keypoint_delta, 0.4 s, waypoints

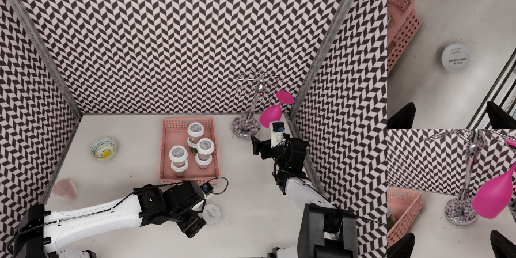R 283 685 543, -23 24 94, 97 -2 25, 93. L 3 736 263, 40 88 27, 58 -1 -81, 85. Camera 884, 1 76 65, 100 -1 0

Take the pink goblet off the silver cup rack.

R588549517495446508505451507 L535518510504499501497497507
